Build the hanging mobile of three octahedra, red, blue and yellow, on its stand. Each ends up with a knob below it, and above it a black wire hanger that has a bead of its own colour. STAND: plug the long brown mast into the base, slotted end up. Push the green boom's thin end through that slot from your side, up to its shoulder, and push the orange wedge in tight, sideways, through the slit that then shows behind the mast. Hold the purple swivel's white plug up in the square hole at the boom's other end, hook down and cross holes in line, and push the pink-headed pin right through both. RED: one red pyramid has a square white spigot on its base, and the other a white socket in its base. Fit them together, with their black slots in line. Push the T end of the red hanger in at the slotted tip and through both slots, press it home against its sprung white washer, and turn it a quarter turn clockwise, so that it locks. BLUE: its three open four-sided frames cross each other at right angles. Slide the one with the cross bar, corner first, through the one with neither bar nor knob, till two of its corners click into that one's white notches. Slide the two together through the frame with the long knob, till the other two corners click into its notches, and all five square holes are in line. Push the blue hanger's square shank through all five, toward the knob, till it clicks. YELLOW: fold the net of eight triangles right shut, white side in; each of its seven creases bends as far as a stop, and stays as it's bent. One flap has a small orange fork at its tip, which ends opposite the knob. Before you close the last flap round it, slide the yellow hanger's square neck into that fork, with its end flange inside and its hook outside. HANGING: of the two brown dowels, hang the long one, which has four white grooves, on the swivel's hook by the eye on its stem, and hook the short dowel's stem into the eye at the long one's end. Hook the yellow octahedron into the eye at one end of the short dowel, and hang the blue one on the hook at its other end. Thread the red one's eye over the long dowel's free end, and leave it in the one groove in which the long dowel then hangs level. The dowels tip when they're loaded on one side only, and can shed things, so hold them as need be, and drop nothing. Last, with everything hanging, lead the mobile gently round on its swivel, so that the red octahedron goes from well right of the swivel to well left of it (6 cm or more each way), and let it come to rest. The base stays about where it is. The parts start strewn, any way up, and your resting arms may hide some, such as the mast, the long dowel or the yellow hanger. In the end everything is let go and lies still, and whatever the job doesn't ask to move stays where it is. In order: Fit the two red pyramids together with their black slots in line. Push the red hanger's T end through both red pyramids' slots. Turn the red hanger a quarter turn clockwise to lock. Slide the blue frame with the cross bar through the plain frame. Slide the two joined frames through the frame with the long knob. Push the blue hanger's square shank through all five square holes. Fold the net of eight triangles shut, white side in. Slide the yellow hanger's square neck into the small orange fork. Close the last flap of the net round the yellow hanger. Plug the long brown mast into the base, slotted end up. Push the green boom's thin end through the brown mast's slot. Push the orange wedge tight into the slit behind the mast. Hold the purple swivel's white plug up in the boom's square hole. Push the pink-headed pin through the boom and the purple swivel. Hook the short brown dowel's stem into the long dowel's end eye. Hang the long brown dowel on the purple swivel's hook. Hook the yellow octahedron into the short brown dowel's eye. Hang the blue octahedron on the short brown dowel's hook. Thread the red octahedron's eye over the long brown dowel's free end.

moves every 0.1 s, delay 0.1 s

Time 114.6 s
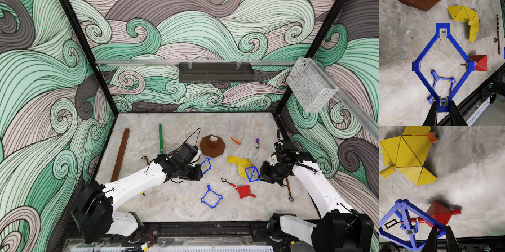C549 R580689336471595516582532453011 L514682338558579518580448470017

R451495513509499521490 L542452513500502475490
R454498513509498520490 L537455513502502477490
R452496515511498520490 L531459513504502480490
R451493518512498521490 L526462513506501483490
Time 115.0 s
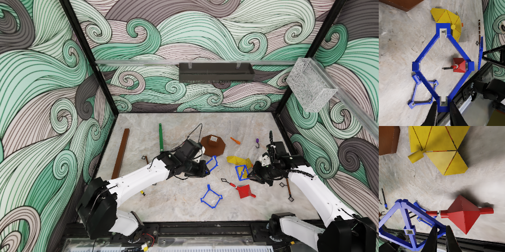C549 R568689337457588520577548457011 L521677338567573513573437474017

R453492517512498520490 L523465513506501485490
R455487519512498519490 L521466513507502486490
R458483521511499517490 L521466513507502486490
R463482520510499515490 L521467512507502486490
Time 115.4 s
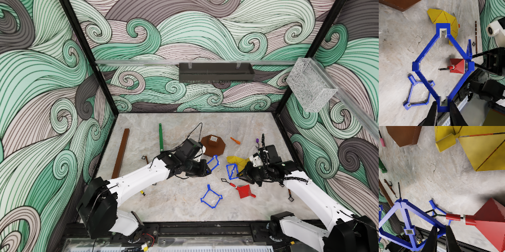C549 R555689339444579525570561462011 L522676338569572512572435475017

R470481518508500511490 L518471512507502487490
R476482516505500508490 L514478510506501490490
R480483514503500506490 L510486507505500493490
R484480516504500504490 L507490505504500496490
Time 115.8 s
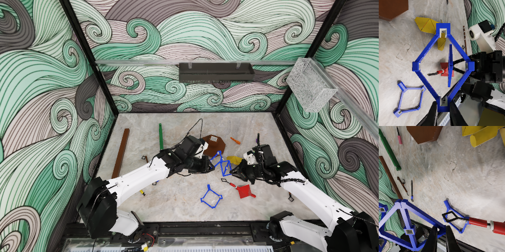C549 R548686342439574527565567465011 L525671340575565514566430472017

R486479516506500504490 L504494503503500498490
R487481515506500503490 L502497501
R488484513505500503490
R488484513505499503490
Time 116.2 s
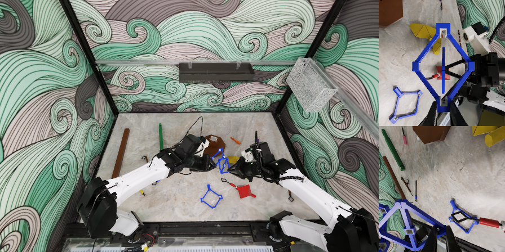C549 R545683343438573528564568465011 L527668341577562515564429470017

R488483513505499503490
R489485512505499503490
R491487510504499503490
R493490509504499503490
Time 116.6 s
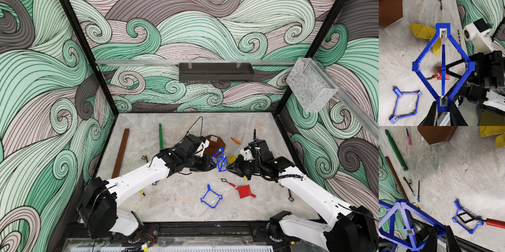C549 R544681345438573529564568465011 L527668341577562515563429470017

R493490509504499503490
R493490509504499502490
R494490509504499502490
R494491508504499502490
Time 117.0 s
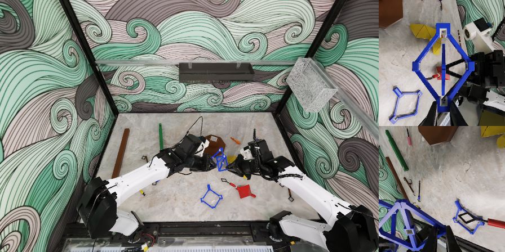C549 R543681345438573529564569465011 L527668341577562516564429470017

R496494506503499502490
R497496503502500502490
R498497502
R498498501
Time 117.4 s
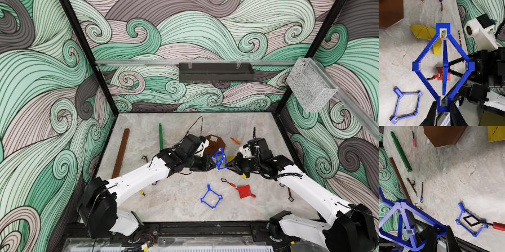C549 R542680347437571530563570467011 L527668342577562516564429470017

hold
hold
hold
hold
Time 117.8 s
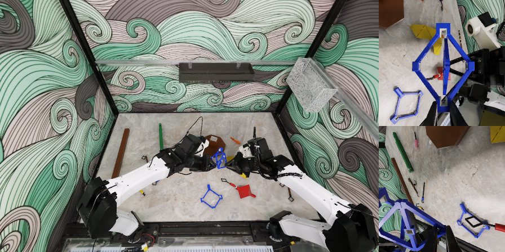C549 R542679347436571531563571467011 L526668342576562516564429470017

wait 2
R498499500500499500490
R496498501500498500490
R494496503499497500490
R495497503
R497499501
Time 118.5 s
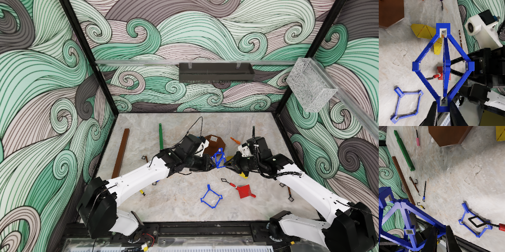C549 R541678348435570530562571468011 L526669342576563516564429470017

R500502498
R500502498
R501502498
R501502498
R501502498
R501502498
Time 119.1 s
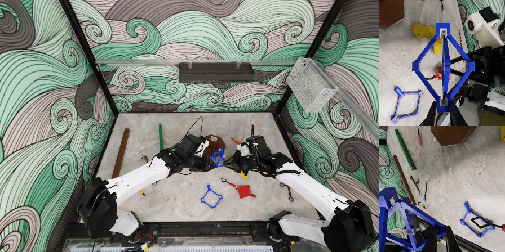C549 R540678348435570529562571469011 L526669342576563516564429470017

R501502499
hold
hold
hold
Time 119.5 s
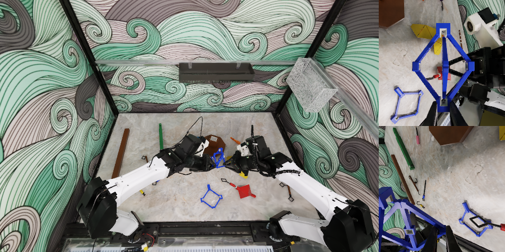C549 R540678348435571528563571468011 L526669342576563516564429470017

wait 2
R499498501
R498497501
R497496502
R496497502
R496497502
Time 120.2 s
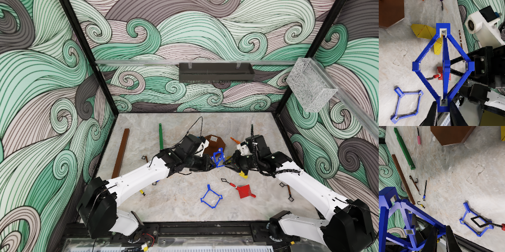C549 R540677348435571528563571469011 L526669342576563516564429470017

R496496502
R497496502
R498497502
R499498502
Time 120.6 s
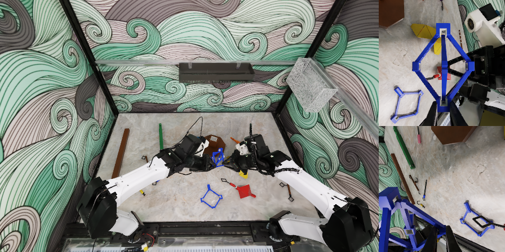C549 R539677348435571528564570469011 L526669341576563516564429470017

R499498502
R499498502
R500498502
hold
hold
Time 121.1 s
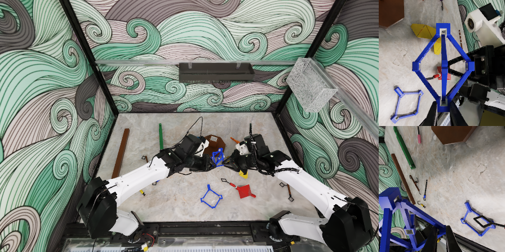C549 R539677349435571528564570468011 L526669341576563516564429470017

hold
hold
R499498501
R498496501
R497495502
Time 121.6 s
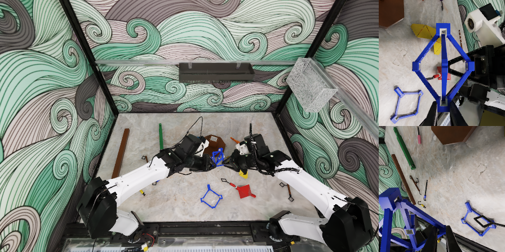C549 R539677349435571528563570468011 L526669342576563516564429470017

R496495503501500501490
R496496502
R497497501
R497498501
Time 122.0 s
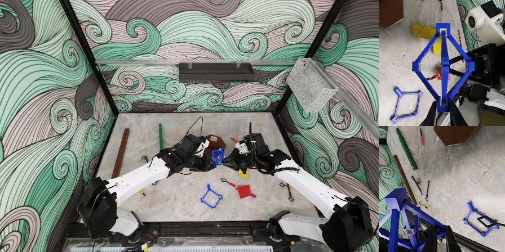C549 R538675349435570528563571468011 L527668342577562516564429470017

R498499501
hold
hold
L499501500499500500517
L500501500500500500517
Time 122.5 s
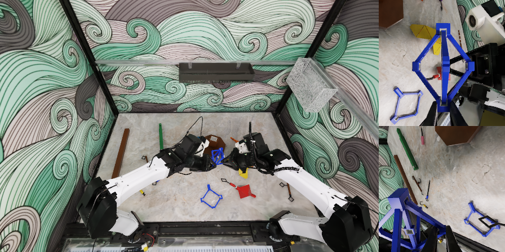C549 R537675350435570528563571468011 L527668342577562516564429470018

L500501500500500500515
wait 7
L495496500
L491492499
L490489500
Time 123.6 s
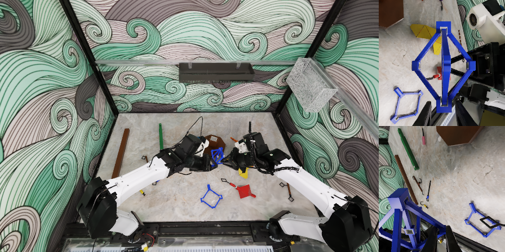C549 R537675350435570529563571469011 L526669341576563516564429470033

L489486501
L494485507502500498500
L500486511503500498500
L502487510503501498500
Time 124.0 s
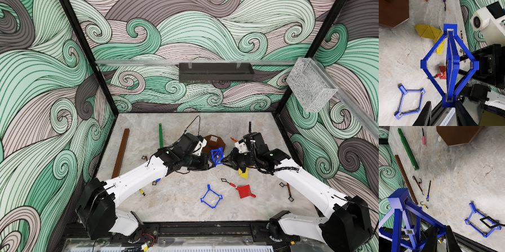C549 R537675350435570529563571469011 L524668343576563516565430472033

L504490510503501498500
L504496510
L505498511
L505496510
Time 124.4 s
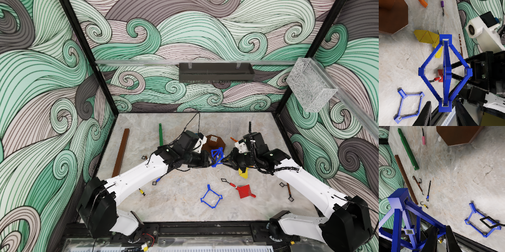C549 R537675350435570529563571469011 L525666345576563518565430471033

L507495508503501499500
L508496505503501499500
L509497505503501499500
L508496506503501498500
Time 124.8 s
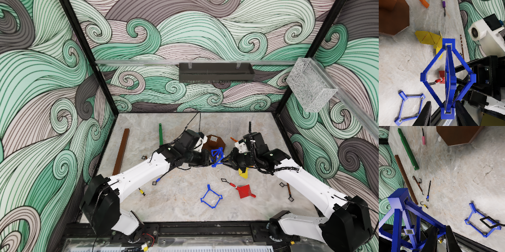C549 R537675350435570529563571469011 L525667347575563517565430472033

L507494505503501498500
L506492504503501498500
L505492504503501498500
L505493504503501498500
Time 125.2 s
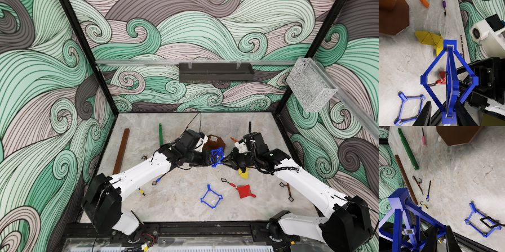C549 R537675350435570529563571469011 L526668347575563517565430472033

L505493503503501498500
L504494503
L503496502
L502498501
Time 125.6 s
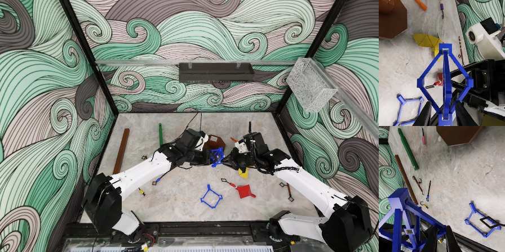C549 R537675350435570529563571469011 L527666348576562518564429470033

hold
hold
hold
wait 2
L500500499500500500467
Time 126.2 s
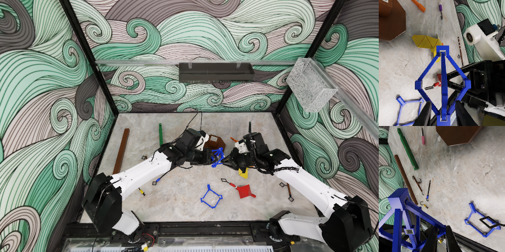C549 R537675350435570529563571468011 L527666348577561519564429469033

L500500499500500500467
L500500500500500500486
hold
hold
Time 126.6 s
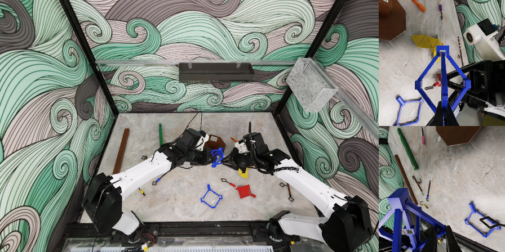C549 R537675350435570529563571468011 L527666348577561519564429469004

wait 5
R500500500500499500524
R500500500500499500524
R500500500500500500519
hold
hold
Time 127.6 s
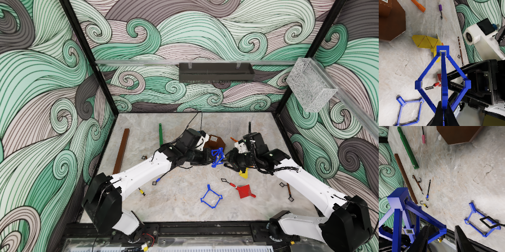C549 R537675350434570528563572469034 L527666348577561519564430469004

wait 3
R505495499
R509491498
R514486496
R517480494
R515477494
R512478494
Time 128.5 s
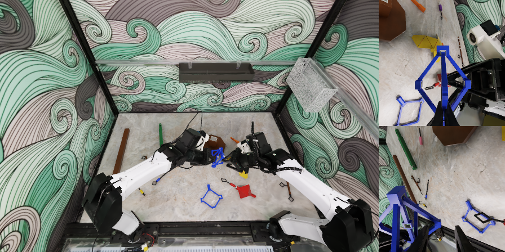C549 R540673349435571528563571467034 L527666348577561519564430469004

R507485494
R505489496
R502491497 L490500506506501501497
R502490499 L479500511512503503497
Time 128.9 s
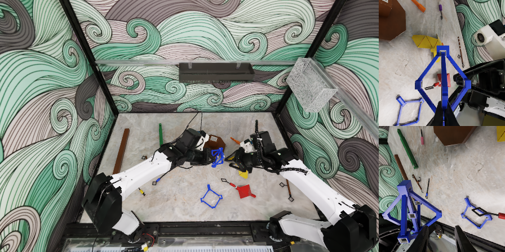C549 R542671347435571528563570468034 L527666348577561519564430469004

R500491499502499499500 L468501516519505504497
R498494498502498498500 L459502518523506505497
R494501496501495493500 L458501516526508506497
R492509494500493488500 L460499516528510506497
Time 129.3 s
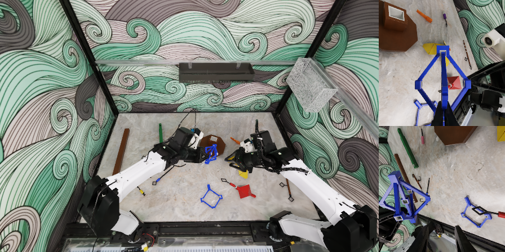C549 R542670347435571527564570469034 L519667354575561526566437458004

R489516493499491483500 L461500515529511507497
R491521494499491481500 L461501515529512507497
R493523494499491479500 L462500514530512507497
R494523494499491479500 L463499514530512507497
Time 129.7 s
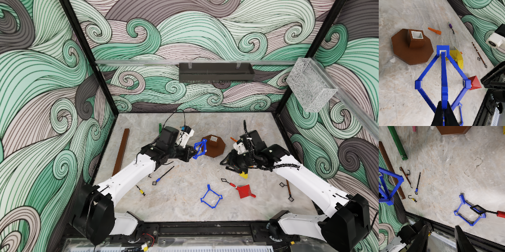C549 R537675344443580519576560475034 L506668360573558536566454440004

R494522494499491478500 L463499513530512507497
R494522494499491478500 L464498514530513507497
R495523493499491478500 L464498513530513507497
R496523493499491478500 L466498511530513508497
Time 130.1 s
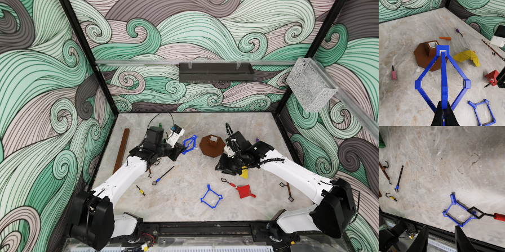C549 R533681342457590512588544484034 L493668367573552545563476426004

R497523492499491477500 L468499505529512510497
R496522492499491477500 L471498500529512512497
R497522492499491477500 L472499495528510514497
R498522492499491477500 L472500492527509515497
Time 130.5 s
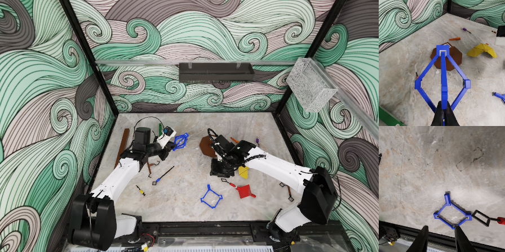C549 R528688340473596506596527495034 L482668371571547552558502418004

R499522492499491476500 L472502491525508516497
R500522492499491476500 L471503491525507517497
R501521491499491476500 L471504491524506518497
R502521491499491476500 L472505490524506518497
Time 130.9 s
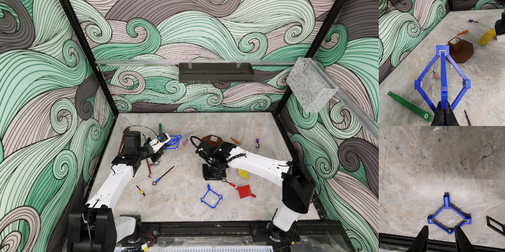C549 R523695337491600503599509505034 L472668370567544560552530420004

R505517492499492479500 L472505491524506518497
R507513494500494481500 L472505491524506517497
R512507496500497486500 L472506491523506517497
R513502497500498489500 L473505491523507517497
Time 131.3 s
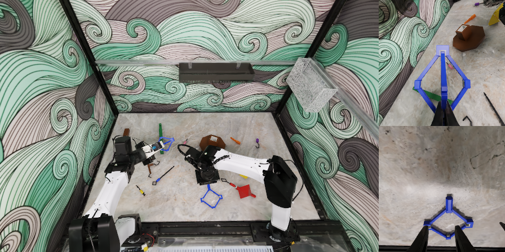C549 R520700335505600502599494514034 L462669369561541568543556429004

R514501498500499491500 L474504491524507518497
R512501498500500492500 L477504491522507517497
R511501498500500493500 L486504491517507513497
R511501498500500493500 L490503492515507511497
